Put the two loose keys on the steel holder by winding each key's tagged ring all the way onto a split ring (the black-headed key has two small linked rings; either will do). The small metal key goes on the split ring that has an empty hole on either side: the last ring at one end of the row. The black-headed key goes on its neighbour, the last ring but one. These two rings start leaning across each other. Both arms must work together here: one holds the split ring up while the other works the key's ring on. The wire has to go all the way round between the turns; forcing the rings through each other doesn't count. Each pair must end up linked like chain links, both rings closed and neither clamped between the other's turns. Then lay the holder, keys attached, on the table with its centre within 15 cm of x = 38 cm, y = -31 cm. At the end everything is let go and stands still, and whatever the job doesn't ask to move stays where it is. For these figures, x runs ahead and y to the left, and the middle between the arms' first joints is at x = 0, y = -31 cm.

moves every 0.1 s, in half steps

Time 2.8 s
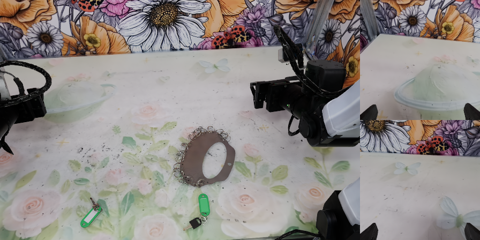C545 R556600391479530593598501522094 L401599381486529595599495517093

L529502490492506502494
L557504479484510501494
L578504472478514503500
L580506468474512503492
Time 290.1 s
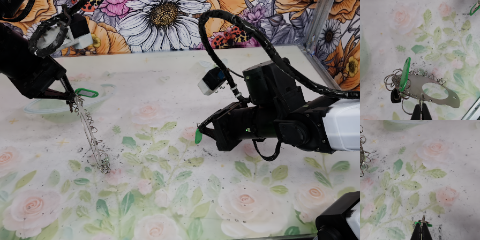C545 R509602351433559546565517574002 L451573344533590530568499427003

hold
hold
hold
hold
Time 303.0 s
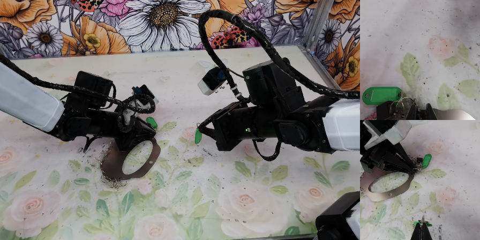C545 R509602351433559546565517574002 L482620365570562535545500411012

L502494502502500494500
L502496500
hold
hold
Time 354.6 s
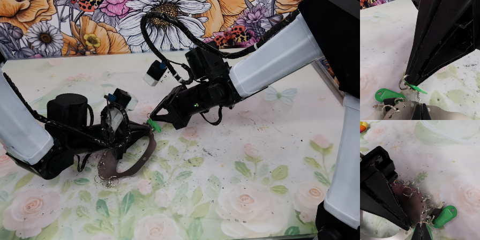C545 R480609368418555515529517594002 L480614361581534548553495415002

R514536493492498494500 L489502509
R513538491492498494500 L492502508
R513538489492498494500 L492502508
R511538489492498494500 L492502508
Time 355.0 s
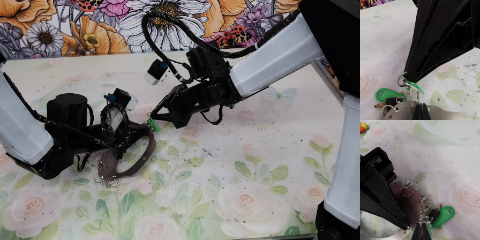C545 R480609368418555516529516594002 L480614362581534548553495415002

R511540487490498493500 L494502506
R511536487490498493500 L496502504
R511526489492498494500
R509516488494500496500
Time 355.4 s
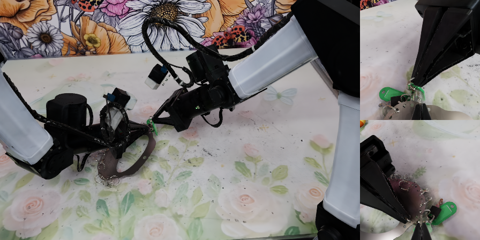C545 R481612368419556514528518594002 L479614362580534550554496416002

R507514490
R504510492
R506510494
R506510494
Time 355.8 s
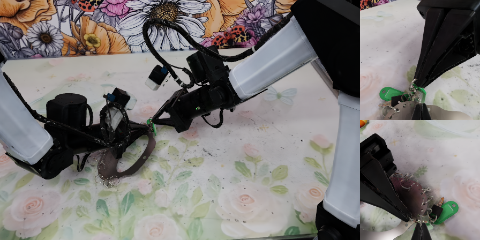C545 R481612367418556513528518594002 L479614362580534550554496416002

R506510494
R506510494
R504510494
R506510494
R506510496
R506510494
R504508496
R504508498
R502508498
R502506496
R502506496
R502506498
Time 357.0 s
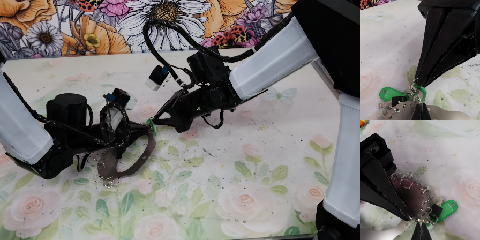C545 R481613367418556514528518594002 L479615362580534550554496416002

R502506498
R502506498
R502506498
R502506498
R502506498
R502506498
R502506498
R506504492
R511504489
R513504483
R515504481
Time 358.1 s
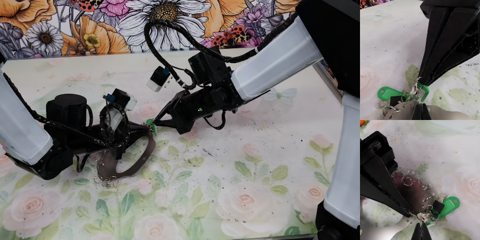C545 R482613365419557513528519594002 L479615362580535549554495416002

R511502487
R502500496504500500500 L500498502
R494494504510500503500
R473464521523498511500
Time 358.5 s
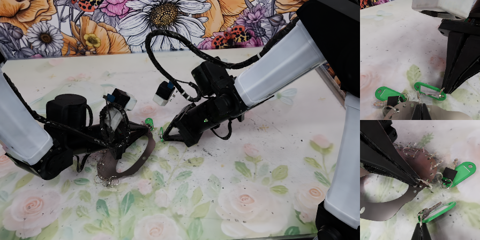C545 R487620360425566508533526591002 L479615362579535550555495416002

R464450530529496516500
R458446530531498518500
R458442532531502522500
R456440534531504524500
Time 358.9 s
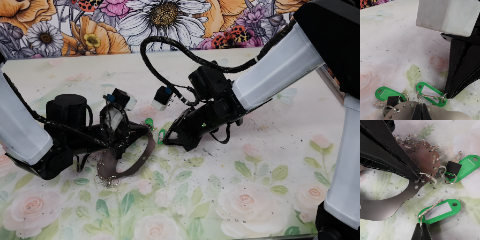C545 R487623358428569510535524591002 L479615362579535550555495416002

R454432540533506526500
R451424545533504528500
R453422546533502528500
R458422544531500528500
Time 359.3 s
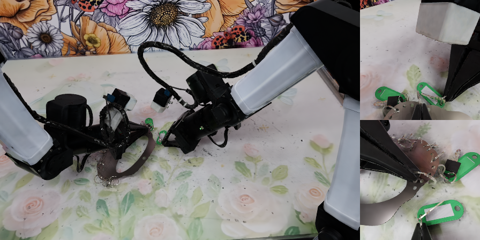C545 R487624358429569513538523589002 L479615362579535550555495416002

R458424542531496528500
R458424540531496528500
R458424538531494528500
R460426536529494526500
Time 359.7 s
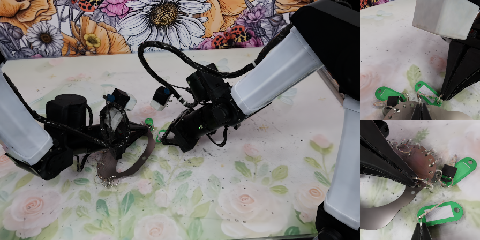C545 R486622360427567515538521590002 L479615362579535550555495416002

R464432532527494523500
R468440528523496521500
R473452525519496517500
R479466521515498513500
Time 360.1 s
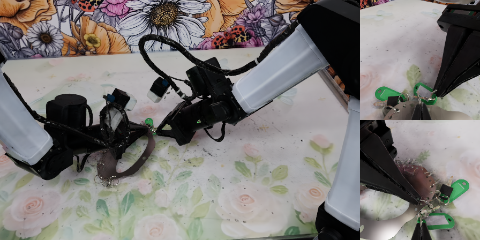C545 R483616362423561519535517592002 L479615362579535550555495416002

R487478513510498509500
R494488508506500504500
R496492506
R498496504
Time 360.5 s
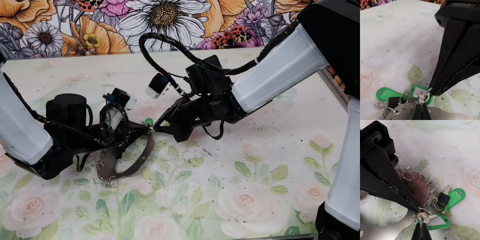C545 R482614363421558520535515593001 L479615362579534550555496416002

R498498502
hold
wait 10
R500492500 L500492500
R500484500 L500484500
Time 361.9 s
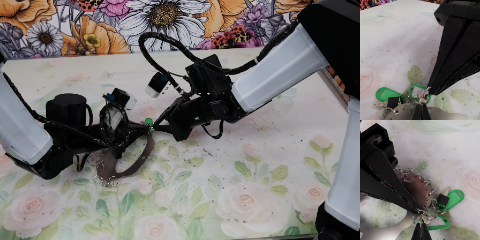C545 R481614364421558521535515593001 L479614362579535550555496416002

R500478500 L500476500
R502472500 L502470500
R502480498 L502478500
R504492498 L502488500
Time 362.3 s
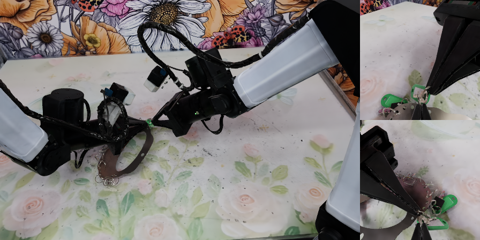C545 R481610364421557521535514593001 L479611363579534551555496417002

R504500496
R504504496
R506506496 L500496500
R506506496 L500494502
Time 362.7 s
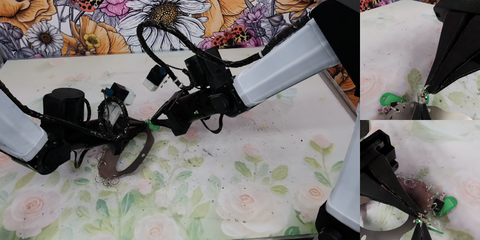C545 R481609364420557521534514593001 L479611362579535550555495416002

R506506496 L500494502
R506506496 L500496502
R506504498
R504504498
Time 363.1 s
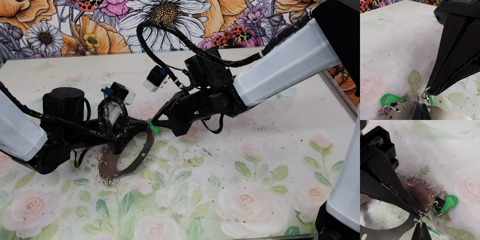C545 R481610364421557521535515593001 L479611362579535550555495416002

R502504498
hold
hold
hold
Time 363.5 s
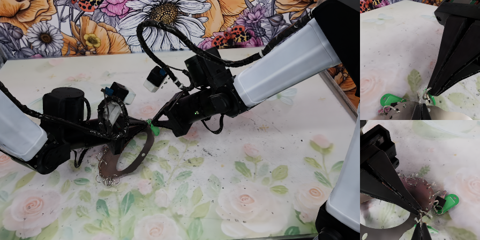C545 R481610363421558520534515593001 L479611362579535550555495416002

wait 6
R500502502
R498500504
R496500504
R494500506
R496500506
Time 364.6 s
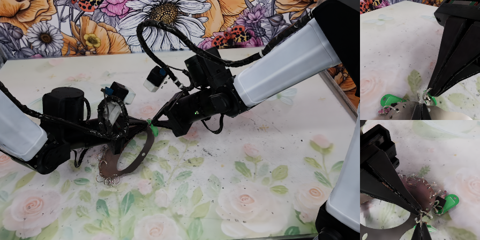C545 R481610363421558520534515593001 L479611363579534550555495416002

R496500506
R498504506
R498504506
R498504504
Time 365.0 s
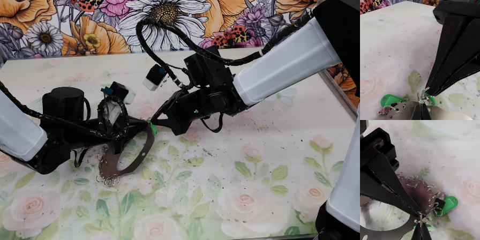C545 R481609364421557520534515593001 L479610363579534550555495416002

R498506502
R498506502
R500504502
R500504502
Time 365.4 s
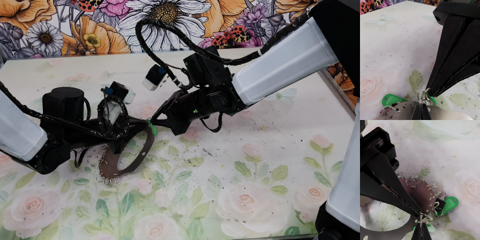C545 R480610364421558520534515593001 L479611363579535551555496417002

hold
hold
hold
hold
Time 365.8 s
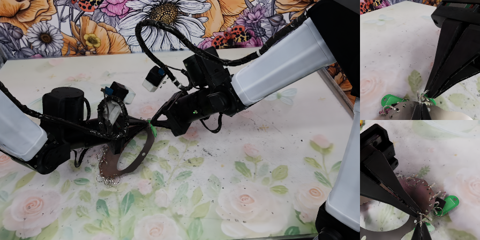C545 R480610364421558519534516593001 L479610363579534550555495416002

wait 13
R498496500
R498494502 L500500502
R498494502504500502500 L498500502
R498492504
R498492504
R498494504
R498494502
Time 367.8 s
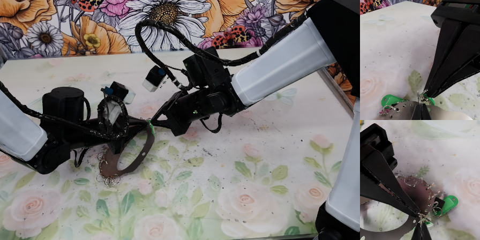C545 R480610364421558520535515593001 L479610363579534550555495416002

R498492502
R498494502
R498494502
R498496500
R498496500
L500504498
L502504498
L502504498
L502504498
hold
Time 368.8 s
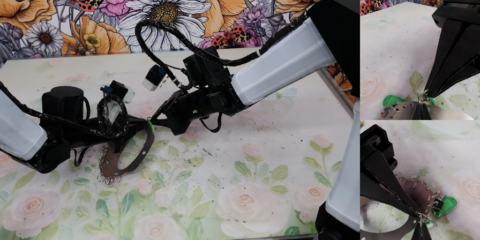C545 R480610365421557521535514593001 L479610363579534551555496417002

L500504498
L500504498
L500504498
R500498500 L500504498
R498498502 L500504498
R498498504 L500504498
R498498504
R500498506
R500498508
R500498508
R500498508
R501498510
R503498510
R502498508
R502498508
R500498508
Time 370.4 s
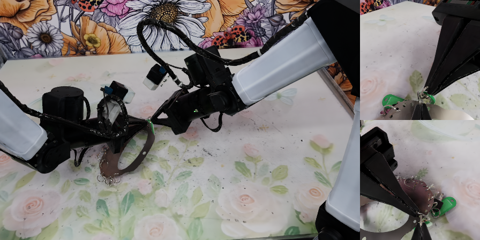C545 R480610365420557521534515593001 L479611363579534550555495417002

R500500508
R500500508
R500500508
R502500508
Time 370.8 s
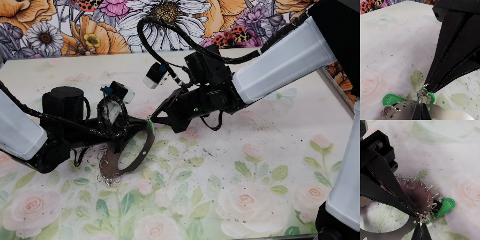C545 R480609366420556520534514593001 L478611364579535551556495417002

R502506504
R502508502 L502498496
R502508502
R502508502
R502508502
R502508502
R502506498498500500500 L502498496
R500504496496500500500 L502498496
R502504494496498498500 L504498494500504498500
